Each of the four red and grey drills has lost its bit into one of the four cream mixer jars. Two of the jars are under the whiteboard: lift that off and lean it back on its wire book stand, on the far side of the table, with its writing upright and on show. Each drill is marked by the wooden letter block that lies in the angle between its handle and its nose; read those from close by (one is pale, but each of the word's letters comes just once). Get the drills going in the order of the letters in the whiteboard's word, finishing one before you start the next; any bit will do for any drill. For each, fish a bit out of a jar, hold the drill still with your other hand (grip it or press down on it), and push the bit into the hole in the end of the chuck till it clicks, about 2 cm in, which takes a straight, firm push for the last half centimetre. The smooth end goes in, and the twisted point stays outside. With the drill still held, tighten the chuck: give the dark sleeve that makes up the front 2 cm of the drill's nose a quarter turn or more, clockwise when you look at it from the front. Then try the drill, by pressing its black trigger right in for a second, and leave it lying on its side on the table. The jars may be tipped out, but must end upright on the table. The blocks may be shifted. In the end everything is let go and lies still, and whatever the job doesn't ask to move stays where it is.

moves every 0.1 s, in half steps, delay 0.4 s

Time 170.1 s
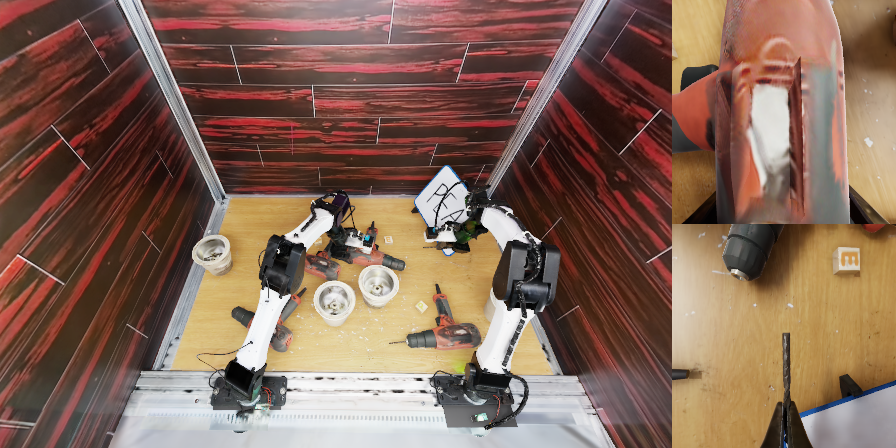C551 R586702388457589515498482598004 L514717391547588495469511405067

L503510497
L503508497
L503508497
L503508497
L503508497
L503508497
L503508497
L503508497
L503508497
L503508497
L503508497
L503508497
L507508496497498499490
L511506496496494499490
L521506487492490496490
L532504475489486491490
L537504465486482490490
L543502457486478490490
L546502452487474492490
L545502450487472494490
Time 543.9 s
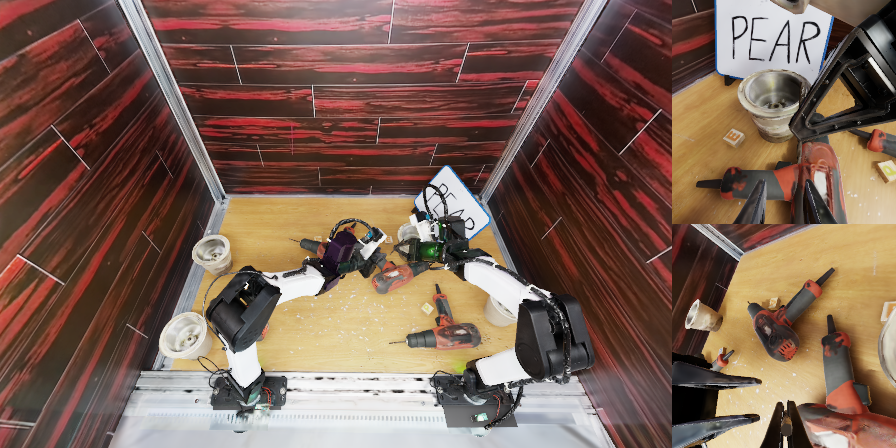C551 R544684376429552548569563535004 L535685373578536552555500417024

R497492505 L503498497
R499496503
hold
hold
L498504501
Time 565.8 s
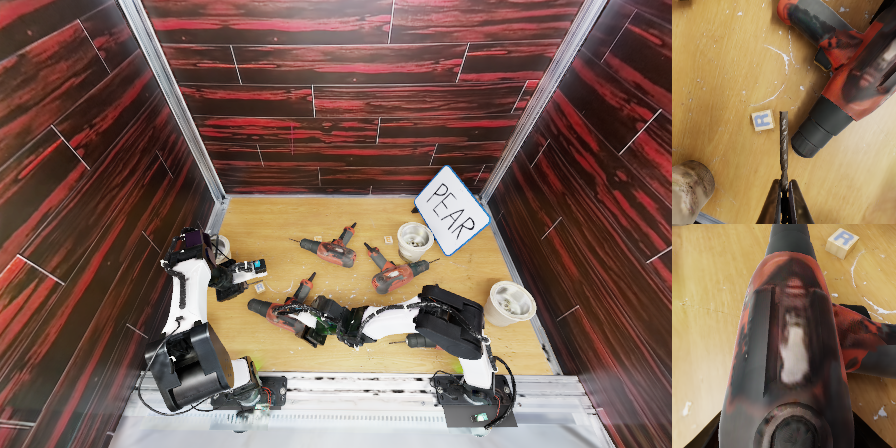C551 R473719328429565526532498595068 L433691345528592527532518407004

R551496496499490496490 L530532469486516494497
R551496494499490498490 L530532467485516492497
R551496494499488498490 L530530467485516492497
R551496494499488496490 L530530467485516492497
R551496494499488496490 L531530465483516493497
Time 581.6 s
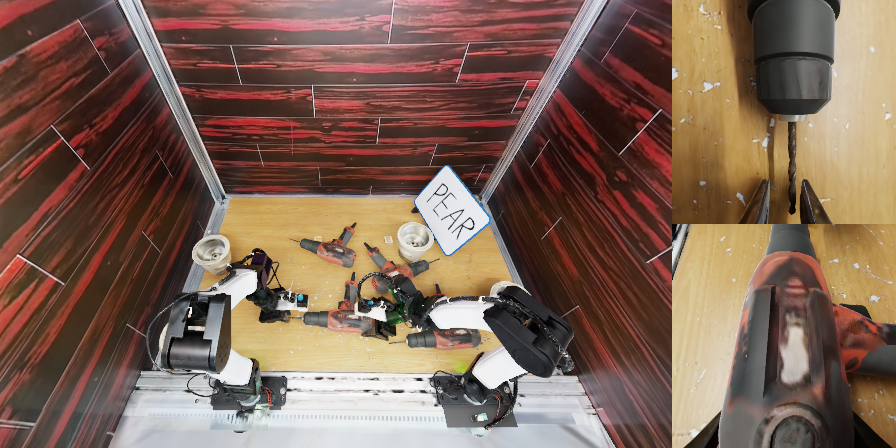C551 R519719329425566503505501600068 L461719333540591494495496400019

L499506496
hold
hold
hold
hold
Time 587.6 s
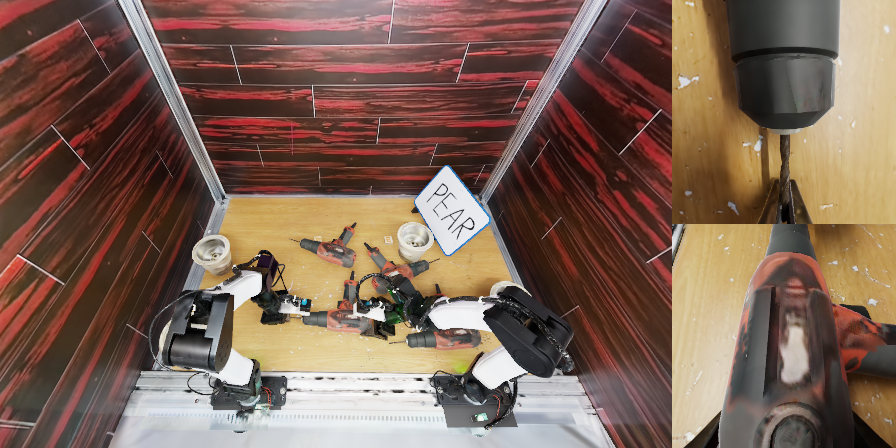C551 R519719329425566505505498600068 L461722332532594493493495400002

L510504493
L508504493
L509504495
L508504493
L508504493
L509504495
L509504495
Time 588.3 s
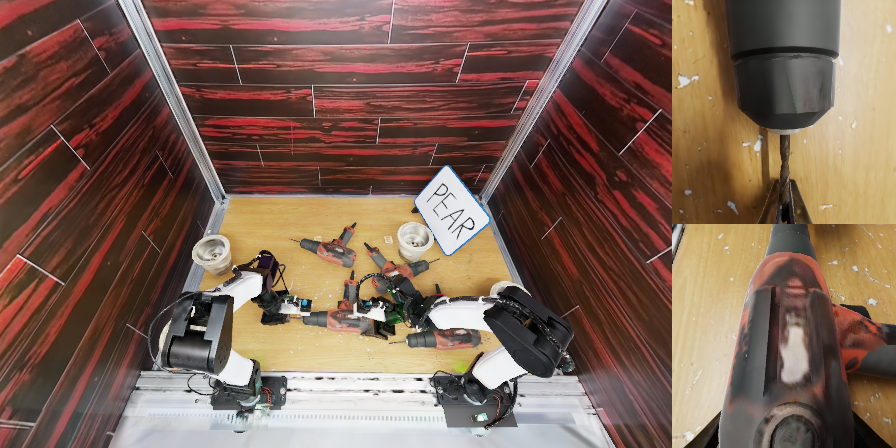C551 R519719329425566505504498600068 L461722332531595494493496400002

L509504495
L509504495
L509504495
L509504495
L509504495
L509504495
L509504495
L509504495
L508504493
L509504495
L509504495
L507504496
L502502499
L500500500500500500498
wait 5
R500500500496500501490
R500500500494500500490
R500500500494500500490
hold
L500500500500500500540
L500500500500500500540
L500500506502500499536
L501504531515500500511
L503504535516500499506
L503506541519500500500
L503506541519500500500
L503506541519500500500
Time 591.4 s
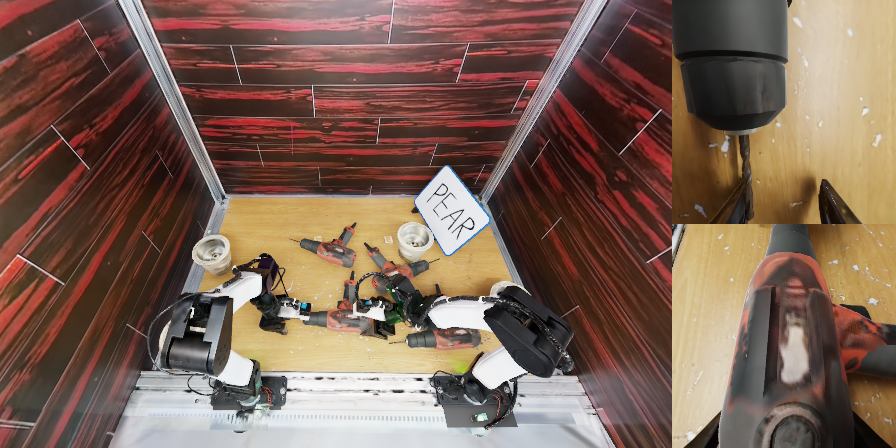C551 R519719329426567504504499600068 L461721327531594486493488401047

L494494542519500500500
L488480542519500500500
L490482541519500500500
L492482540519500500500
L496482535516502499500
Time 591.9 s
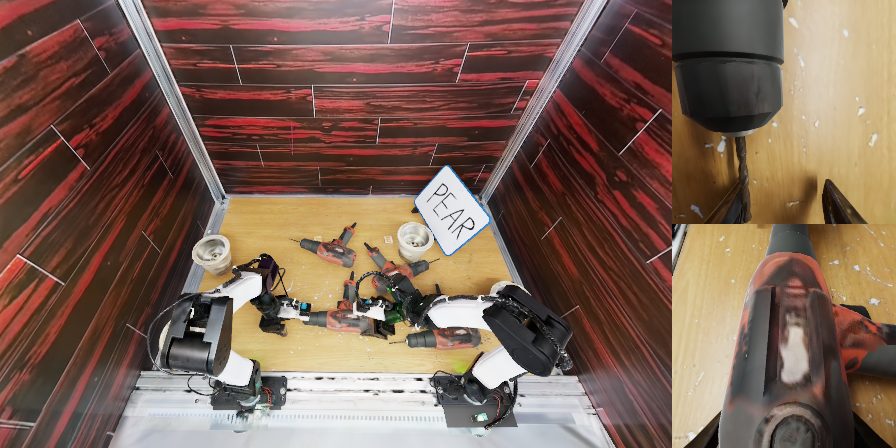C551 R518719329425566503504500600068 L461721326531594486493487401049

L500482532514502498500
L500480532514502498500
L500480532514502498500
L502472527511502496500
L502468514508500498500
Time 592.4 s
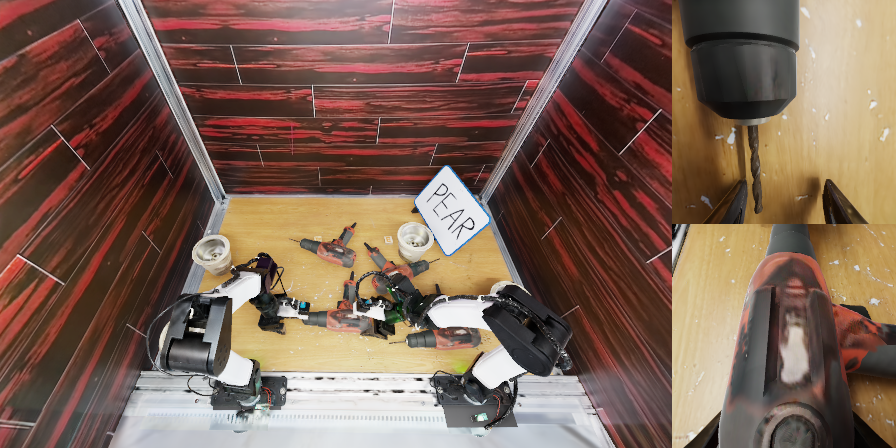C551 R518719329425566503504501600068 L459721328530595488494490401050

L506476500497500497506
L508486485489498497506
L518496477475498493509
L529500472466496492507
L542502474457496489509
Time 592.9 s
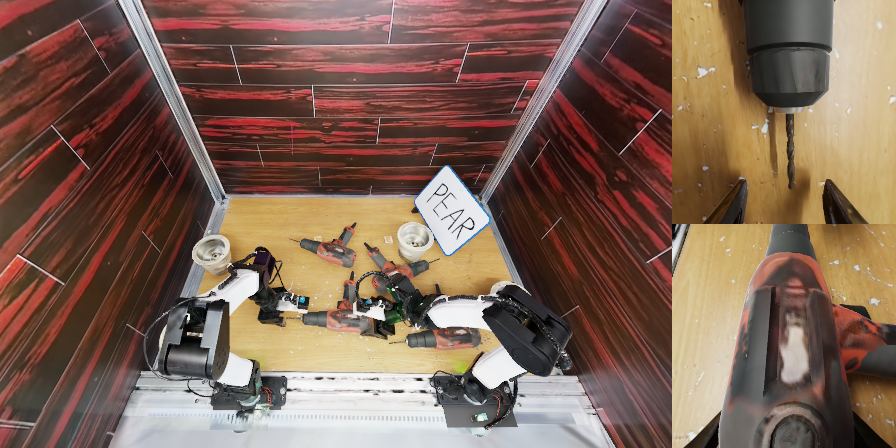C551 R518719329425566503504501600068 L459718333530595496493498400051

L548502472454496487506
L540500475458494488500
L535498472463494491500
L531496473466494492500
L532498475466494492500
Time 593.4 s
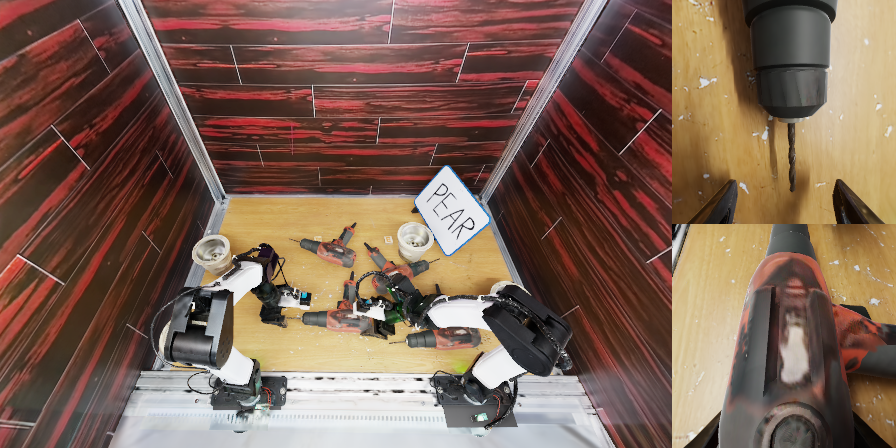C551 R518719329425566503504501600068 L462717333532594486492488401065

L530498476466494492500
L529500478468494493500
L527500479471496495500
L523500480475496495500
L518500477478496497500
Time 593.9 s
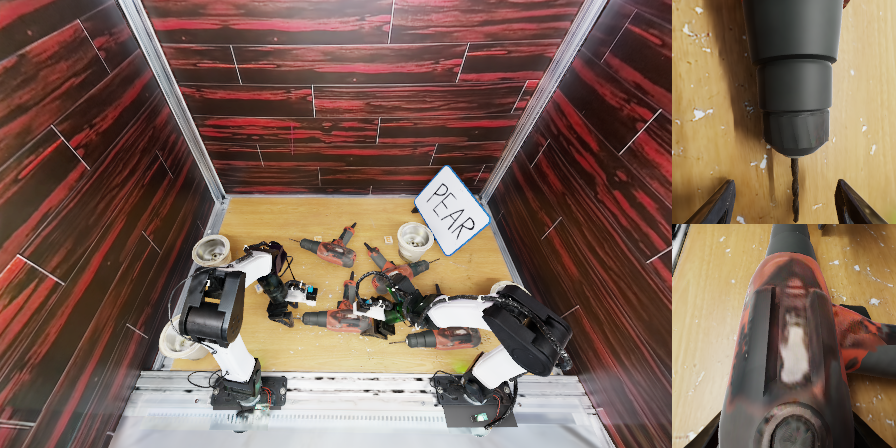C551 R518719329425566503504501600068 L466718333535590473492474404066

L514498477480496496500
L512496477482496497500
L512496477484496497500
L512496477484496497500
L512496477484496497500
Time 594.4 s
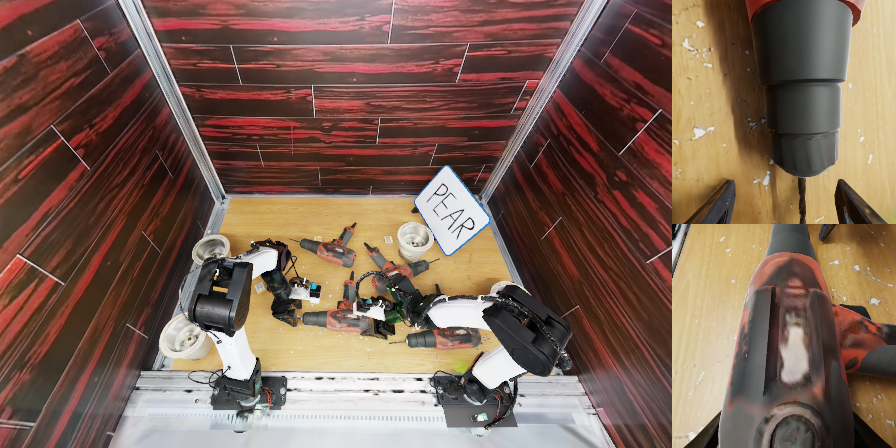C551 R518719329425566503504501600068 L469719334536587466492467406066

L508498481487496498500
L506498487489496499500
L502498493
hold
hold
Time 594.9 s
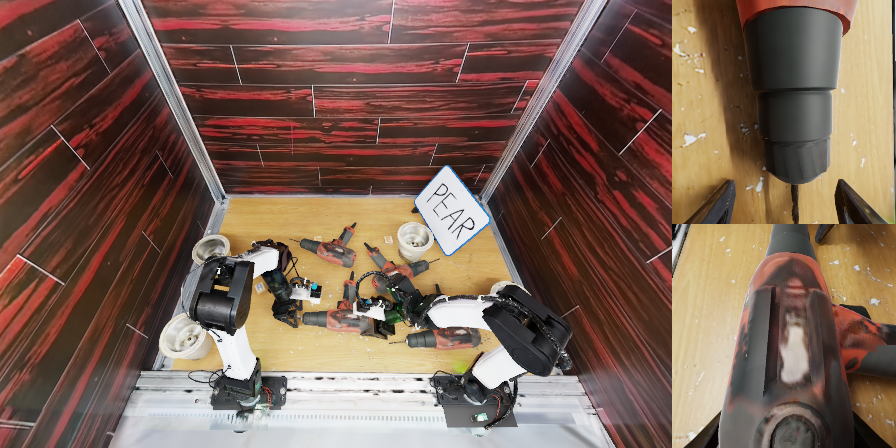C551 R518719329425566503504501600068 L470718332538585463492463407066

hold
hold
L501500504
L503500503
L511500503
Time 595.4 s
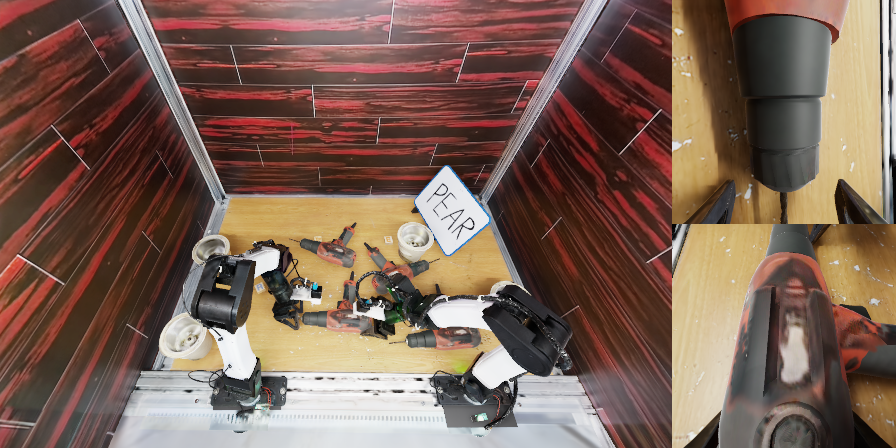C551 R518719329425566503504501600068 L470718331539583460494459409066

L519500500500498500500
L527500498
L530500501
L527500504
L523500505506498498500
L513502508506498498500
L509502510506500498500
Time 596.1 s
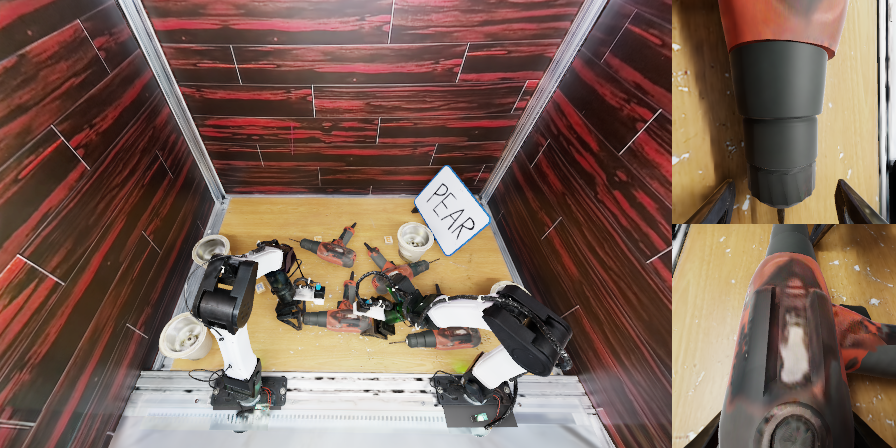C551 R518719329425566503504501600068 L473718330538583459494458409066

L506500511506500498500
L504500511506500498500
L503502510506500498500
L502502508
L502502508506500498460
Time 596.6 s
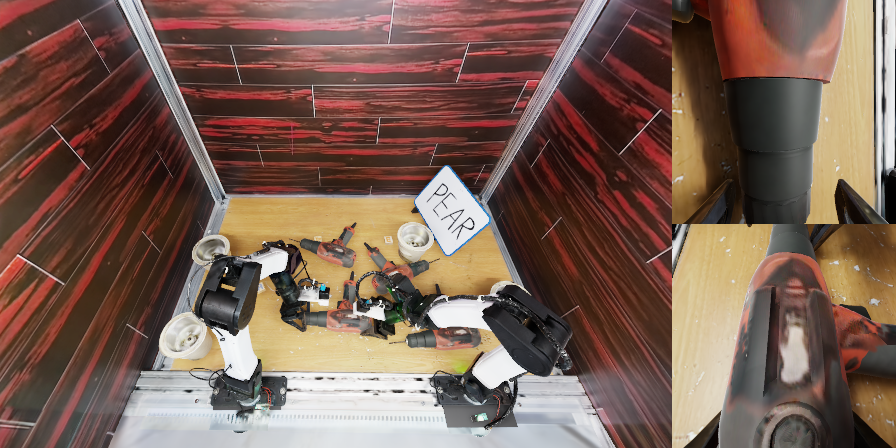C551 R518719329425566503504501600068 L476718329538583458494457410066

L502502506504500499460
L501500502502500499477
L500500500502500499488
L501500502502500499487
L501500502502500499487
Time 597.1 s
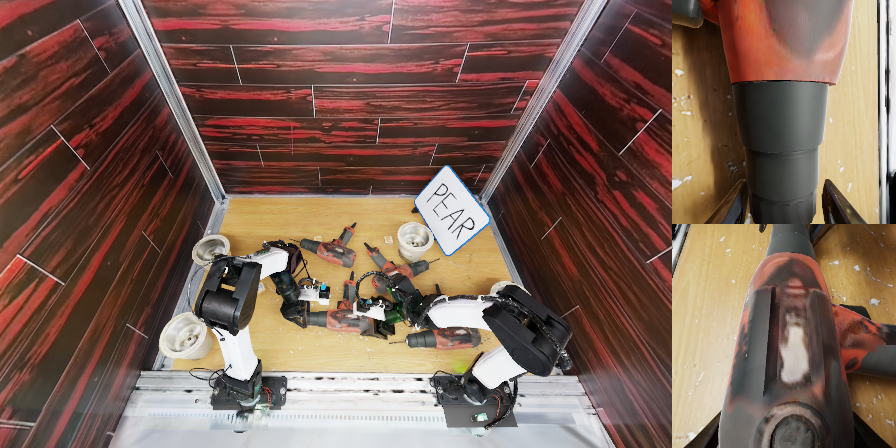C551 R518719329425566503504501600068 L476718330538583460494459409044

L502502506506500498490
L504504511510498499490
L503506516525498498490
L503506522537496499490
L503506524547496497490
L504504526552496498490
L504502526554494498490
L504500526554494498490
L502498527554494498490
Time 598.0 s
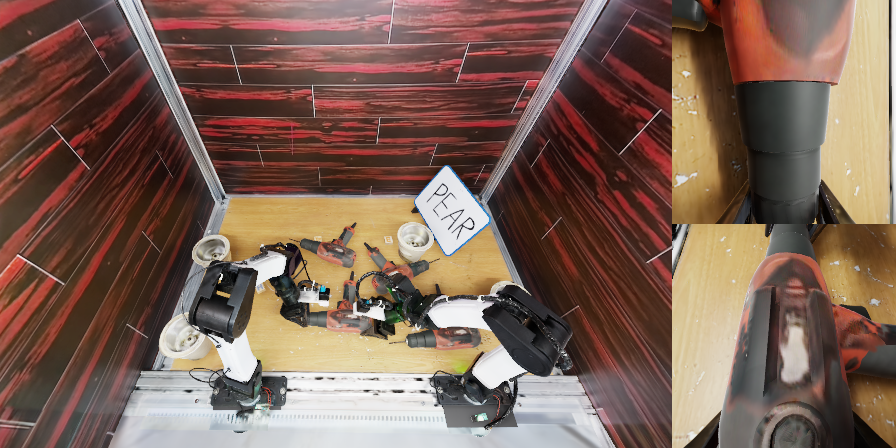C551 R518719329425566503504500600068 L476718331539587468494468405039

L502498527554494498490
L502496527554494498490
L502494527554494498490
L502492525554492498490
L499492523554492498490
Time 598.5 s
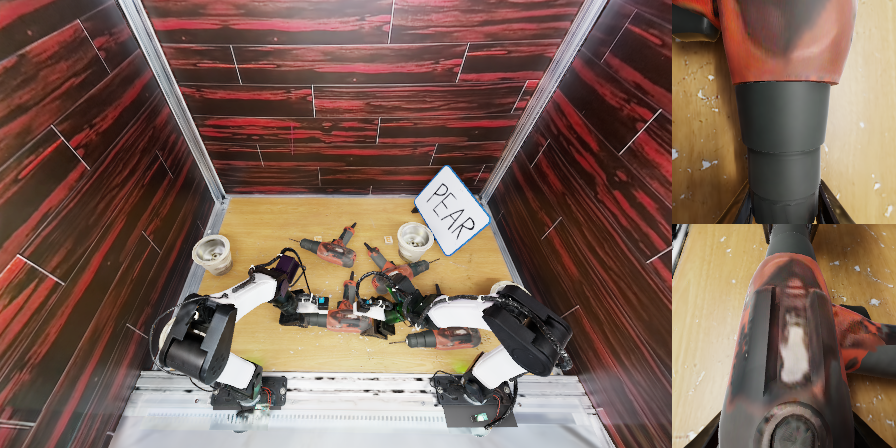C551 R518719329425566503504500600068 L476718331540592497495499400039

L500492521552492498490
L500492519550494499490
L500494513539496498490
L500498506529498499490
L499500504518498498490
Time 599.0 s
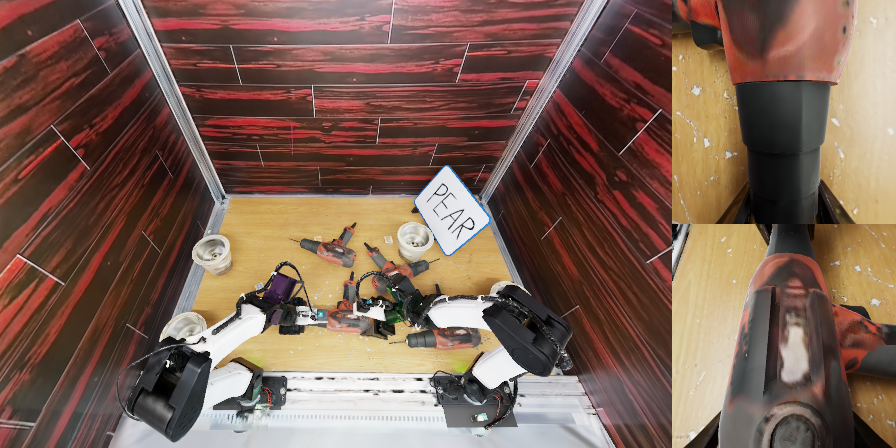C551 R518719329425566502504501600068 L476718331541587527497531405039

L499500504512498498490
L499500504508500499490
hold
hold
hold
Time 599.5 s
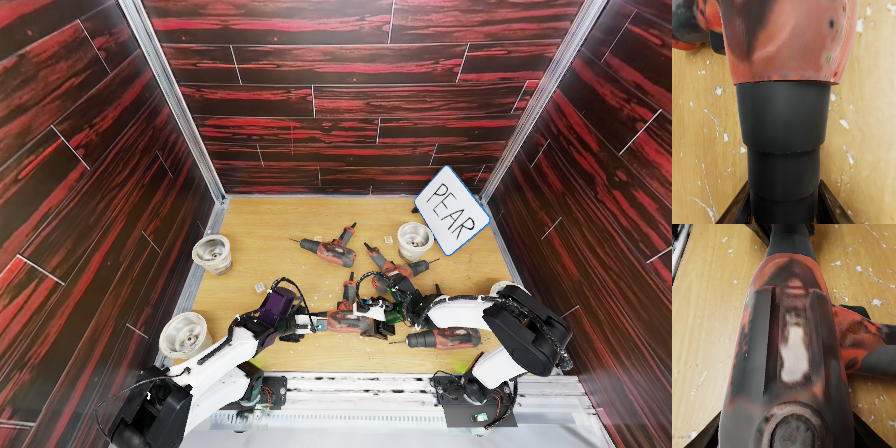C551 R518719329425566502504501600068 L476718332541580544499549413039

hold
hold
L501500502503500501525
R500500500 L501500502503500501525
L499502496496500501520
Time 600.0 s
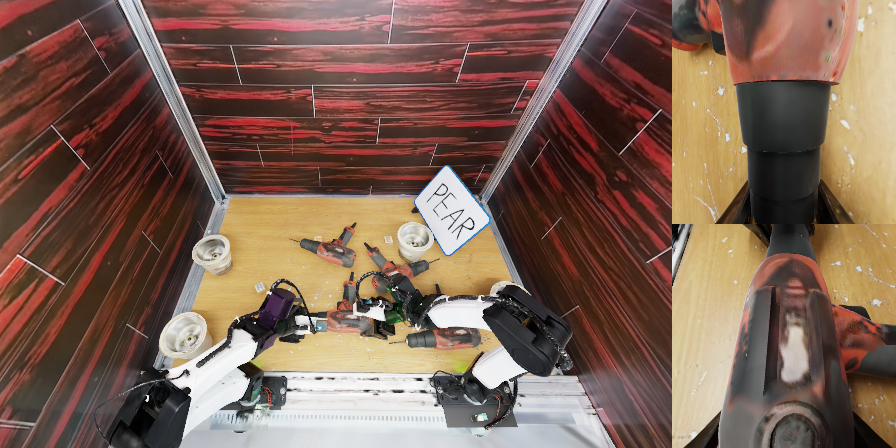C551 R518719329425566502504501600068 L476718332542579545499550414039

L497506490490502501500
L497508484476502503500
L498508475463506503500
L498500480453506503500
L496496482449504504500
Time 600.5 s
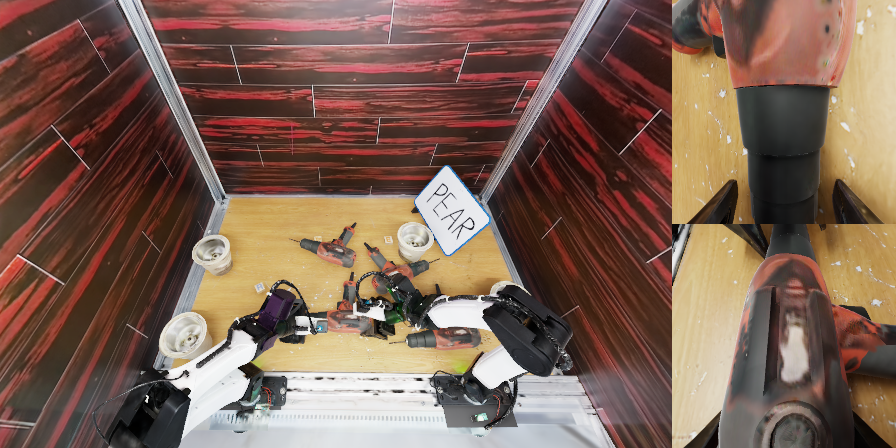C551 R518719329425566502504501600068 L477718332542578546498551414064

L498494480446506502505
L499488477446506501505
L500486479446506501500
L499488477446506501500
L498490475444506501500
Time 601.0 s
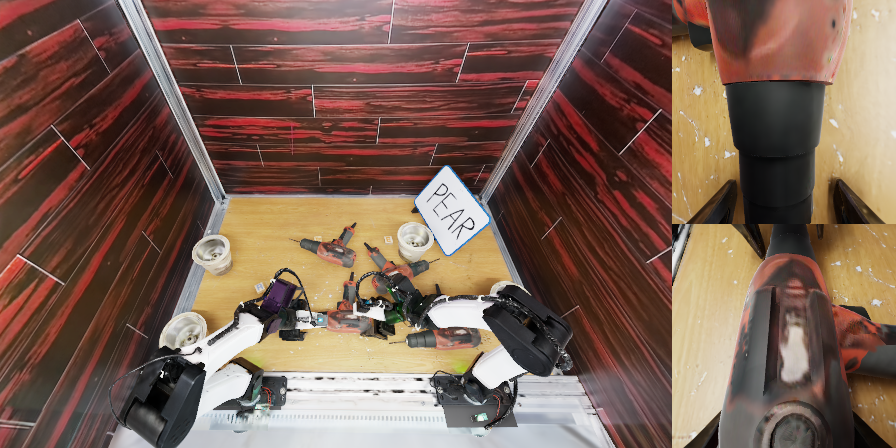C551 R518719329425566502504501600068 L476719331541586530497534406064

L498490473443504499500
L498490473441504500500
L497488472441504500500
L498488473443504499500
L497488476443504499500
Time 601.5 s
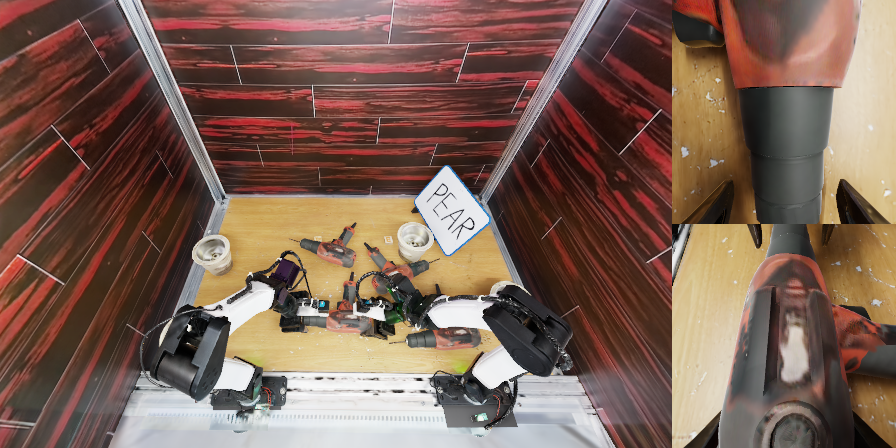C551 R518719329425566502504501600068 L477718331540592500495502400069

L498488480453502498500
L499488484461502498500
L498488482472500498500
L498490482479500498500
L498492482483500499500
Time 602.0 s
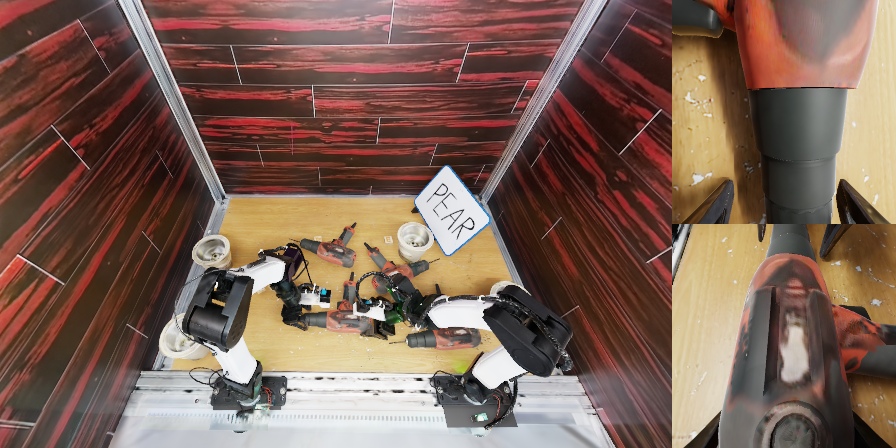C551 R518719329425566502504501600068 L477719332538588473494474404069

L498492482483500499500
L498492482483500499500
L498492482483500499500
L498492482487500500500
L496494482489500499500
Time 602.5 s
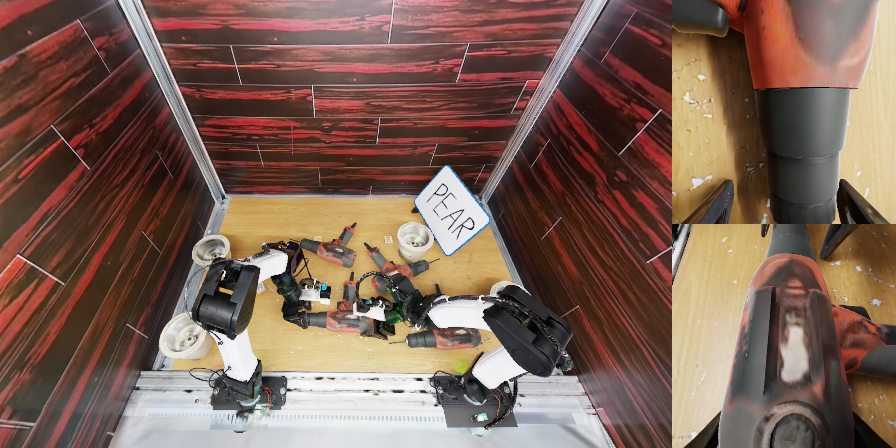C551 R518719329425566502504501600068 L477719333538586466494466406069

L496494487492500501500
L498496494
hold
L499498504
L500500506
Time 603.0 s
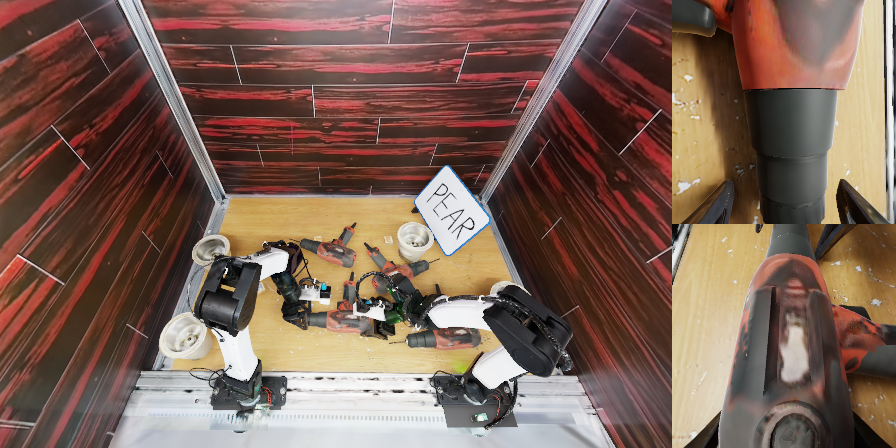C551 R518719329425566502504501600068 L477718331539584462493461408069

L500500506
L502500506
L502500506
L502500506
L501500504
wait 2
L501500502502500499460
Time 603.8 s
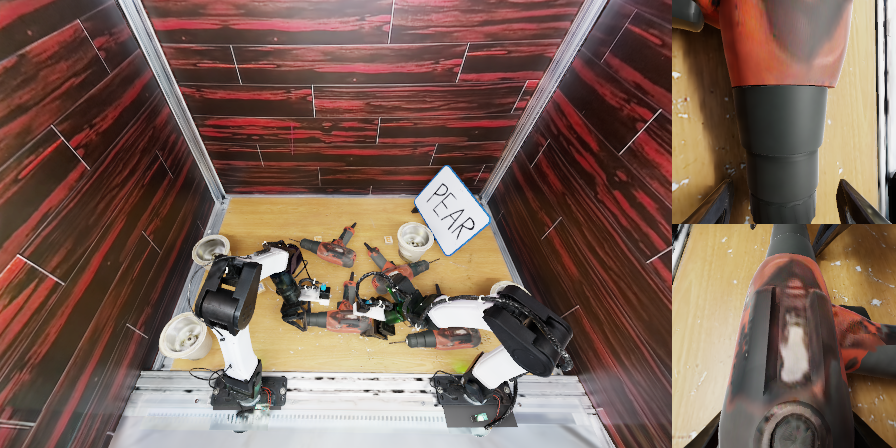C551 R518719329425566502504501600068 L477718330539583459493458409069

L501500502502500499460
L501500502502500499475
L501500502502500499488
L501500502502500499488
L501500502502500499488
L502502506506500500490
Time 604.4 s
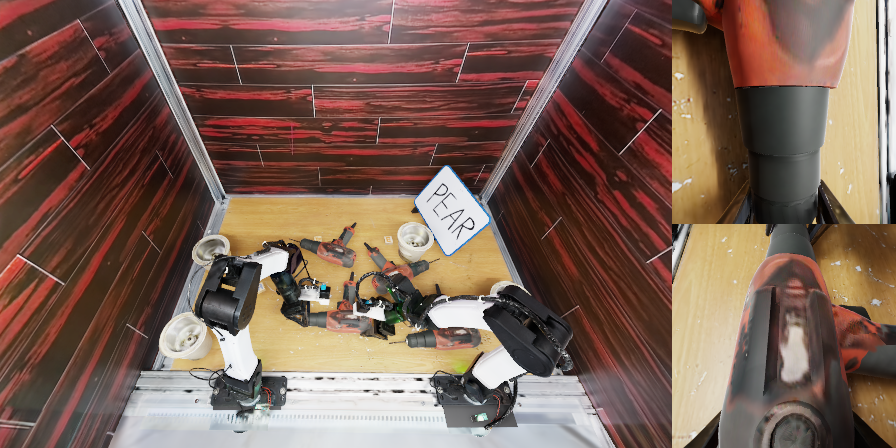C551 R518719329425566502504501600068 L477718330539583460493459409039

L502504512511498501490
L503506516525498500490
L502508520537496499490
L502506520548496499490
L503504522552494500490
L503502522554494499490
L502502525554494499490
L502500525552494500490
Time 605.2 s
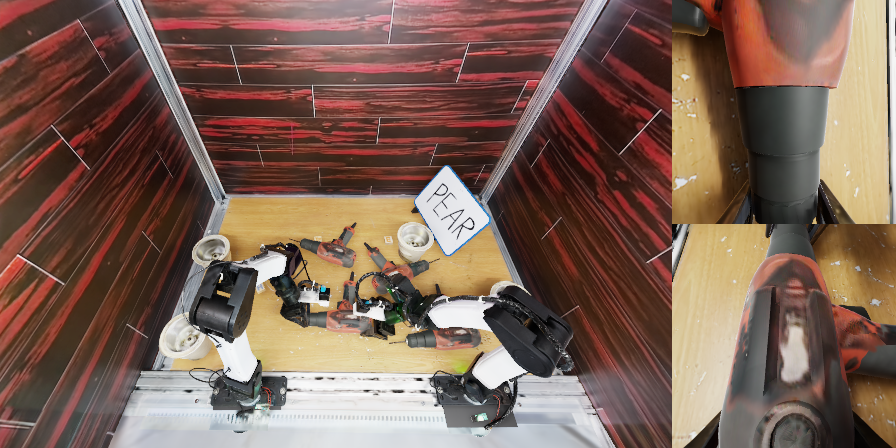C551 R518719329425566503504500600068 L477718330539585466493465406039

L502498525554494499490
L502496525554494499490
L500494525556492499490
L500492525554492499490
L499492523554492499490
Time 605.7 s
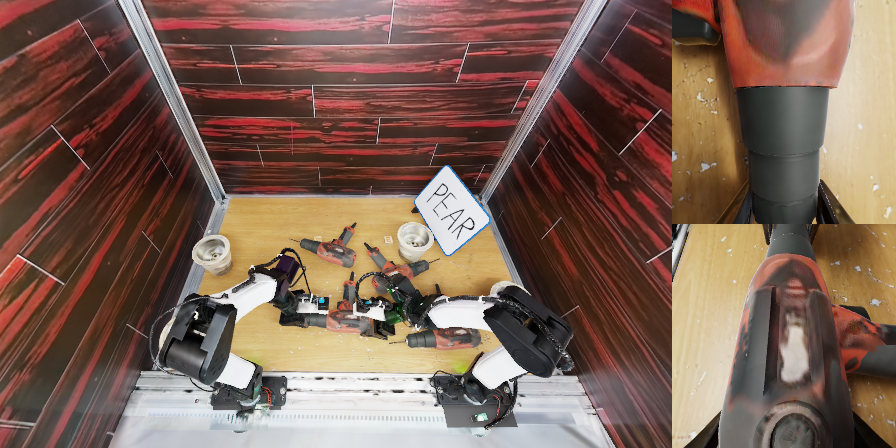C551 R518719329425566503504500600068 L477718331541591497495499400039

L500492519552492500490
L497492518552492500490
L498494513542494499490
L499498509529496499490
L500500506521498500490
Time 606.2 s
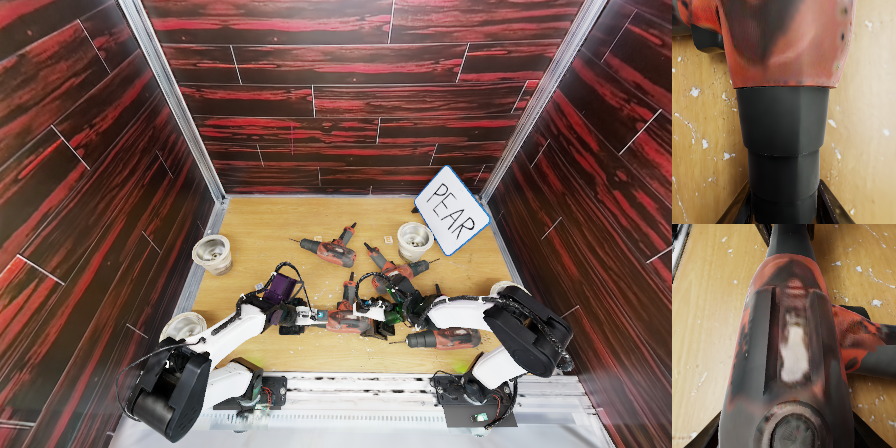C551 R518719329425566503504500600068 L477718331542587526497530405039

L500500506515498500490
L500500506511498501490
L499500504506498500490
L499500504
L499500504
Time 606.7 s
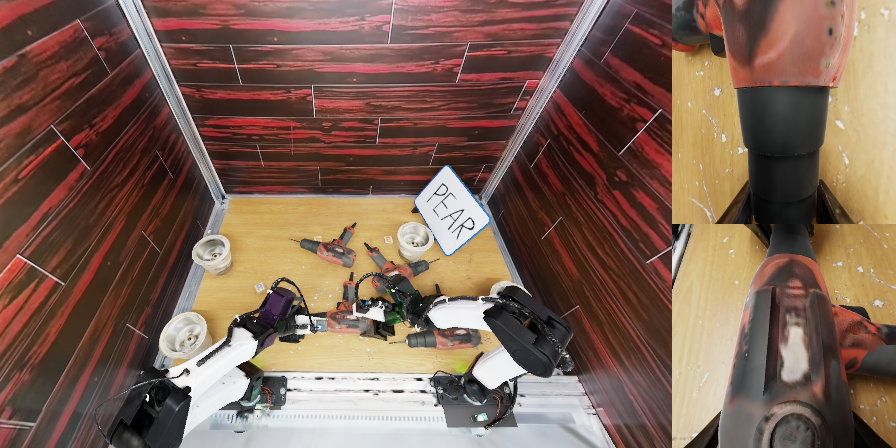C551 R518719328425566502504501600068 L476718331542580543499548412039

L499500504
L499500504
L499500504
L499500504
hold
hold
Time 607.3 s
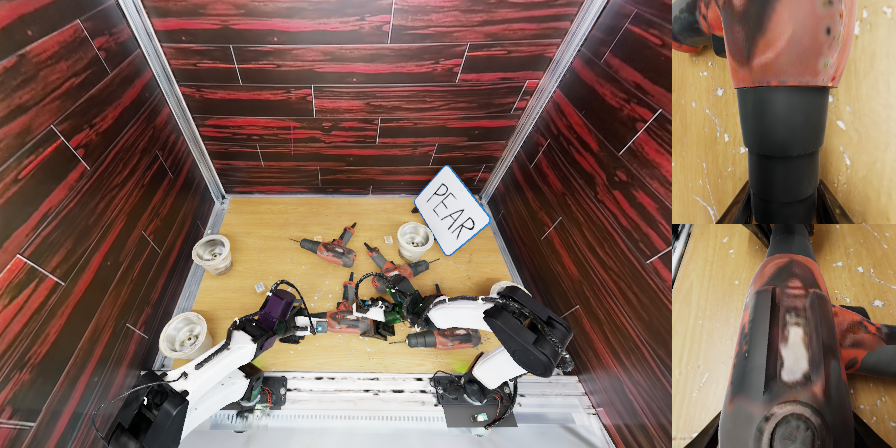C551 R518719328425566502504501600068 L476718331542579545499550414039

hold
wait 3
R500498500500500500520 L498500501500500500522
R500496500500500500520 L500498500500500500522
R500496500500500500519 L501498497500500500516
L503498497
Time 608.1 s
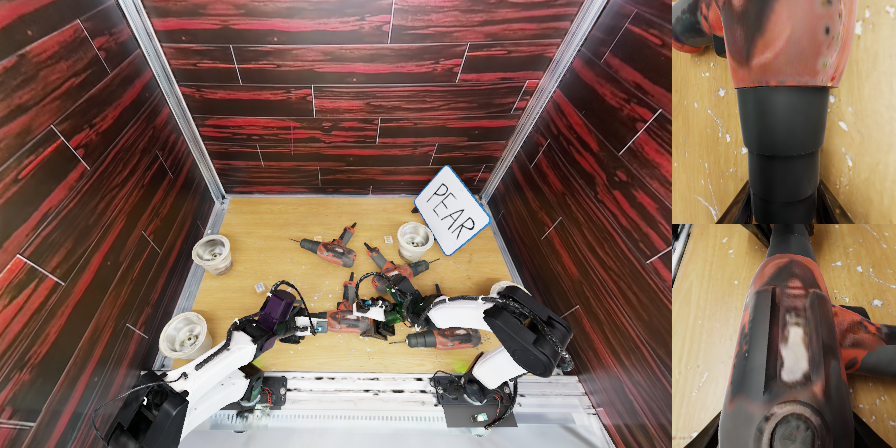C551 R518719328425566502504501600068 L476718331542578546499551414039

R508502491497498497500 L496500489494502502500
R512502486494496494500 L491504480490502503500
R529492480491496492500 L483492466487502504500
R545482477491496492500 L475478455487504504500
R554462479491498492500 L472456452489504504500
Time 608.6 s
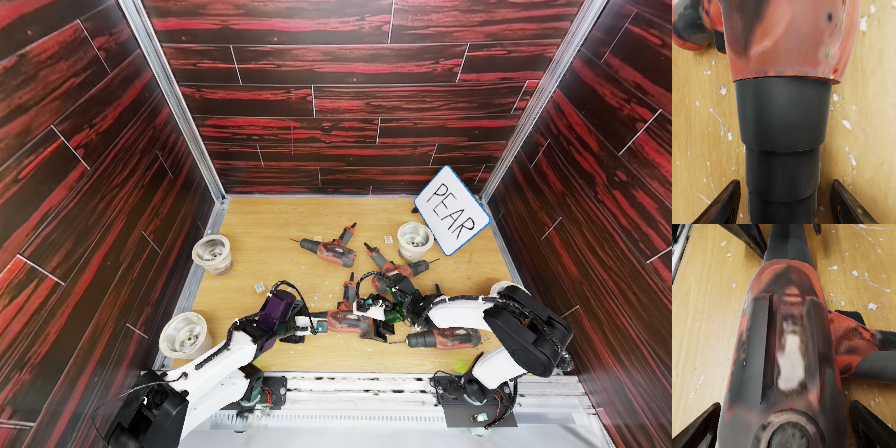C551 R518718329424565503504500600088 L476718332541578547499552415059

R561458474489498491500 L473438454490504501500
R556452478484502488500 L478422463492504501500
R548446485483508486500 L481416466493504498500
R528452495477520482500 L484420478493502498506
R516464499472528479500 L485430486493500498506
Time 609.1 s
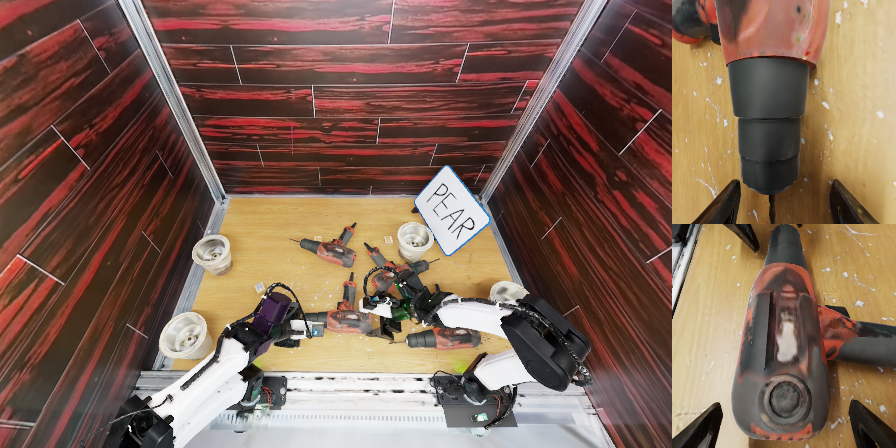C551 R522714330424565504504499600088 L473716328539580546498550414059

R508486504466538471500 L485444492492498501506
R504500505462544468500 L485452499492498501500
R497510505461548464500 L485460500492496501505
R501518508461550462500 L484462503494496500500
R501520510463554462500 L487462504495496497505
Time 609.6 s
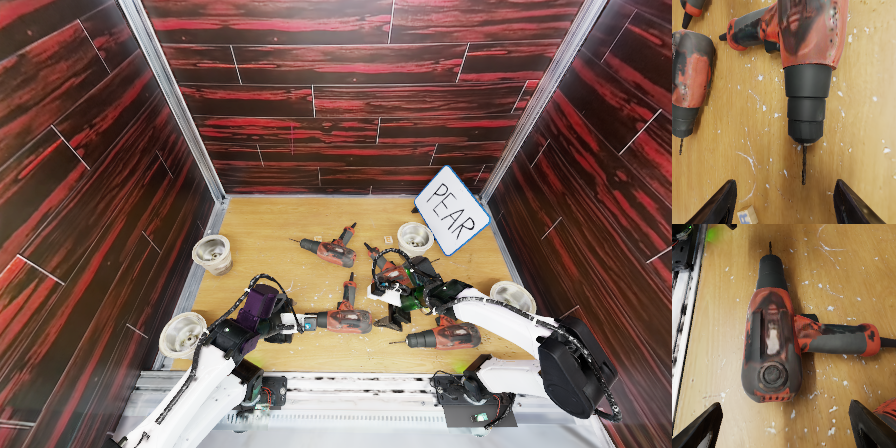C551 R527700332425566507511502599088 L470699327540577550501554416065

R502520512463554463500 L485462507495496497500
R501522510465554463495 L487462506495496497505
R501522510467554462495 L488462508495498497500
R502522506467554462500 L490462507495498497505
R503522503469554462500 L488462508495498497500
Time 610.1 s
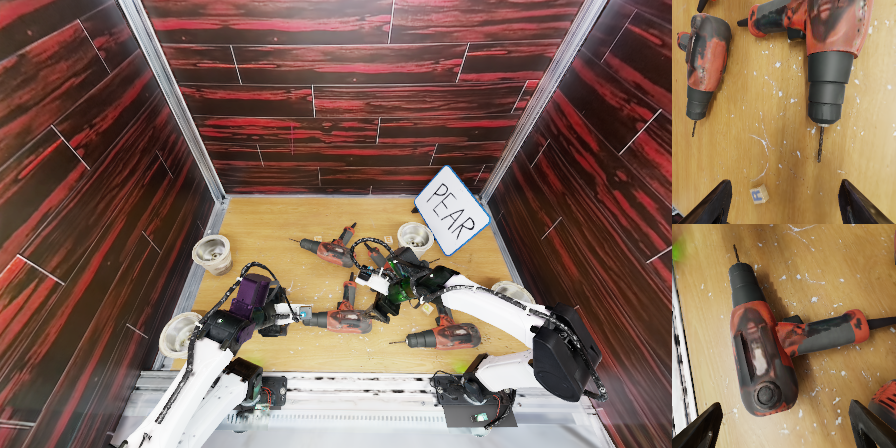C551 R522697336439578510537517591088 L465691330535579551506553415072

R505522503469556462500 L489462506495498497505
R507522502471556461500 L487462506497496497500
R508522499471556461500 L487462506497496497500
R510522497473556460500 L488464508497496497500
R509522495473554460500 L488464508495496497506
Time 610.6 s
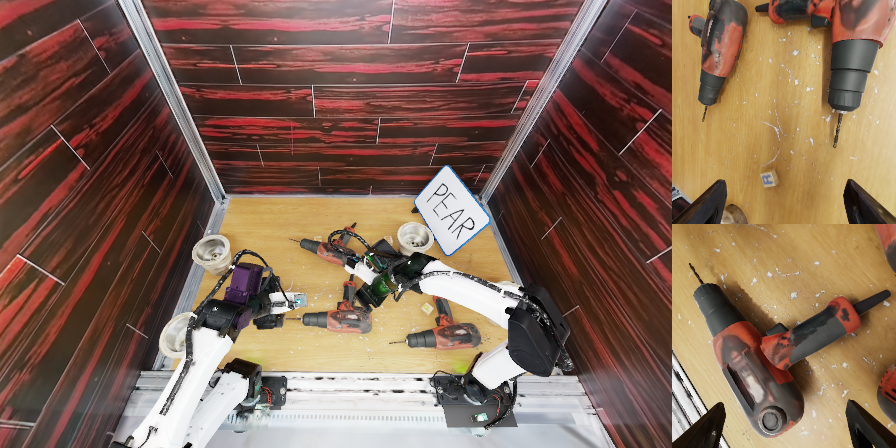C551 R517698340454588511563524574083 L461686334530580552511551415079

R511522494472554459500 L488464508495496497506
R512522492474554458500 L486462509497496497506
R516522491474554458500 L485462507497496497500
R519524486474554458495 L485462507497496497505
R519524486477554459495 L487464506
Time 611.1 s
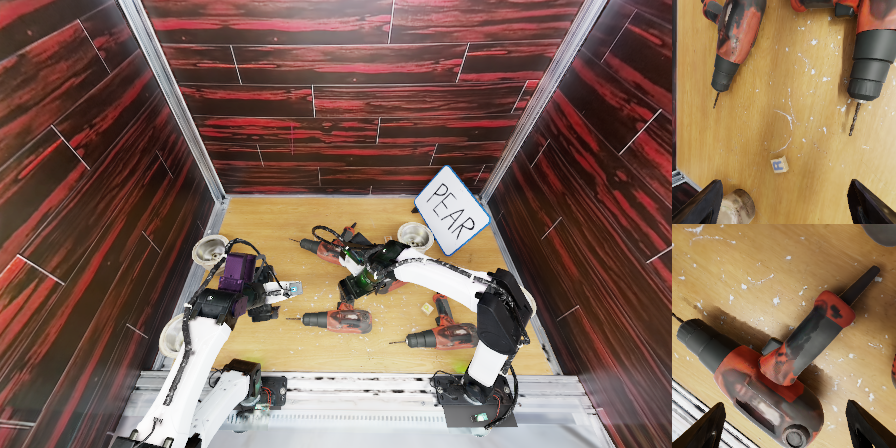C551 R511699343470595507585523548083 L457680338526581553516551415085

R526522481482542464500 L494472500496500495500
R527522481485536467500 L497474497496500495500
R526520481486530469500 L499474496
R521520487488528470500 L497472499498500494500
R519522486489522472500 L497476499
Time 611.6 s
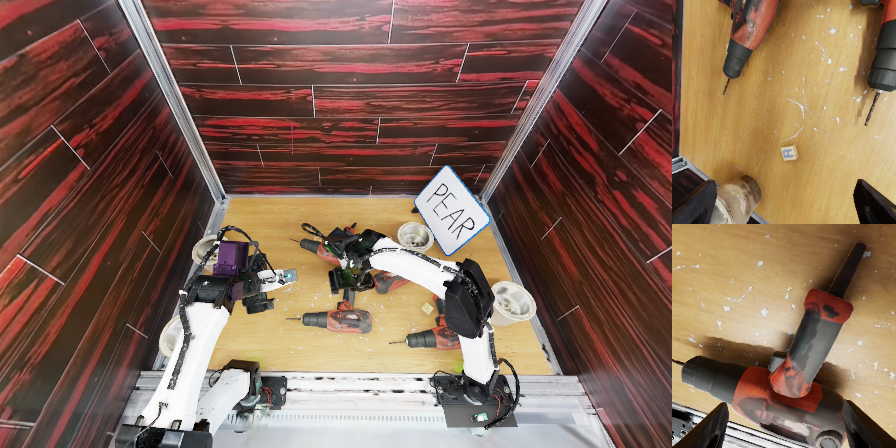C551 R506701346484599500597515519079 L453676343522582553520549415092

R522522484491518473500 L501478497499500496500
R520520485492514475500 L501478497
R517518488495512477500 L499476498
R519518488495510477500 L501478496
R522516484495506478500 L502482493
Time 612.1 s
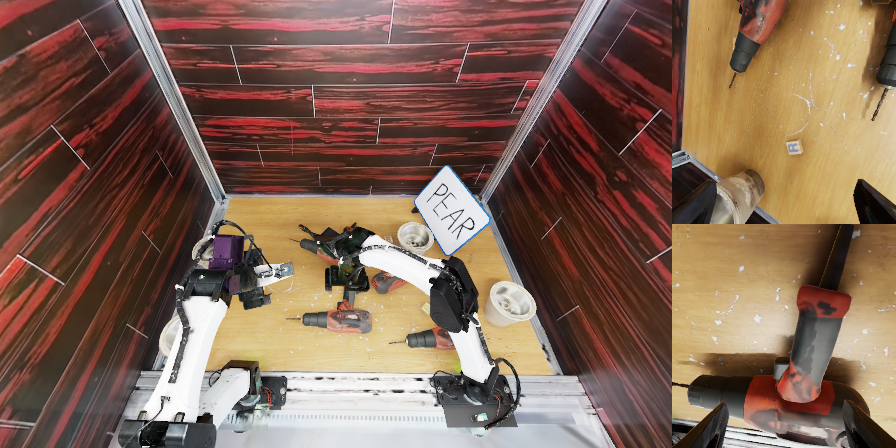C551 R505703346490599496600510502079 L451673344521582553522549416092

R528512483495504478500 L506486492
R528510483498502480500 L505488490
R526510483498502480500 L506488492
R526510483498502480500 L504488492
R523510486496502482500 L505492494
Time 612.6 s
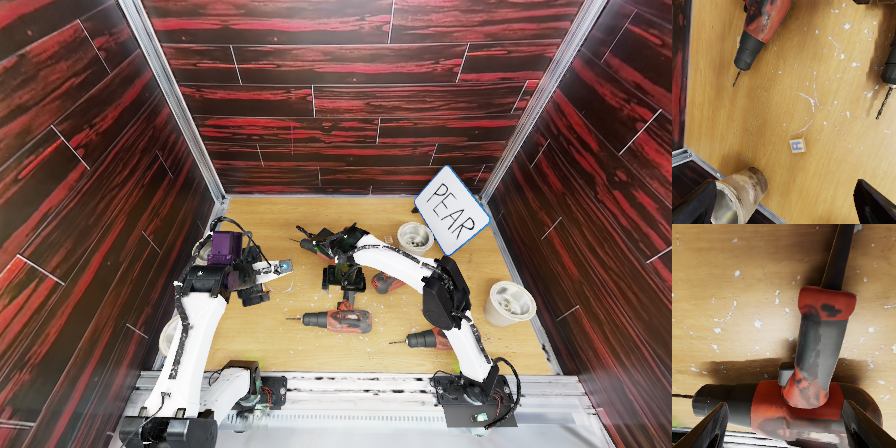C551 R503705347492600494600507496079 L450672346520582553523549416092

R520506491498502488500 L503498495
R516502497499500492500
R508500499
R504500499
hold
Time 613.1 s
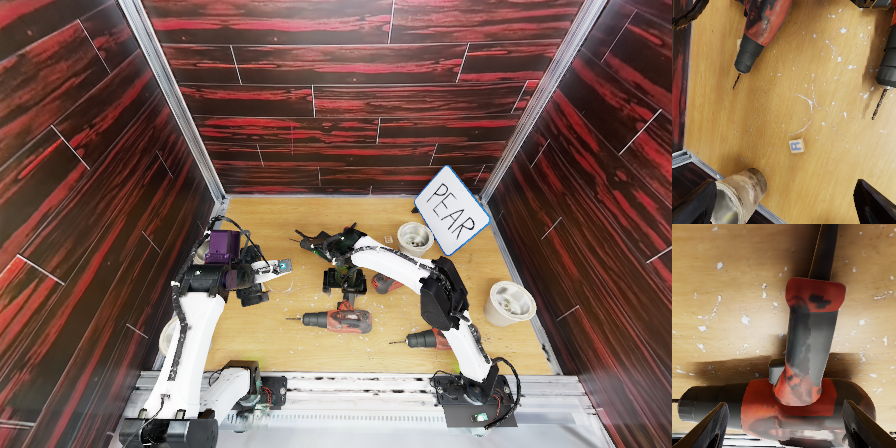C551 R505706345499600493600501495079 L451670345522582553522548415092

hold
hold
R494504502501500504500
R490508503
R490522501502498506500
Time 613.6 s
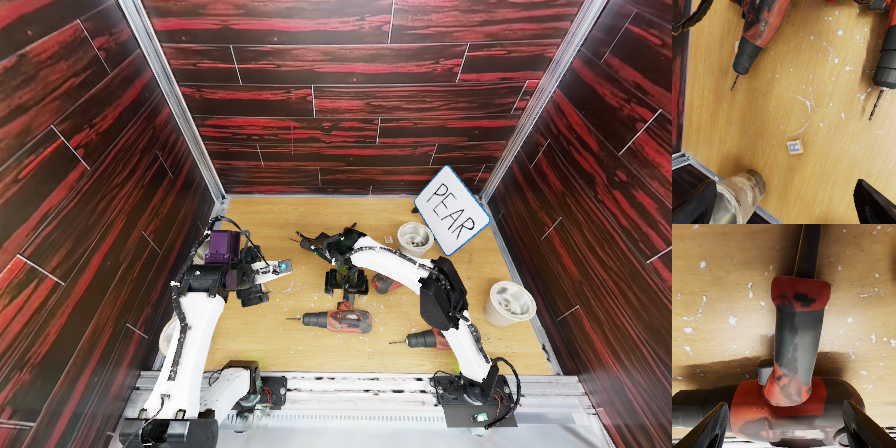C551 R507706345502600493600498495079 L451670344522582552522548415092

R491538499
R494550494
R492546494501498504500
R489532497
R487526500502498506500
R490526501
R494526500
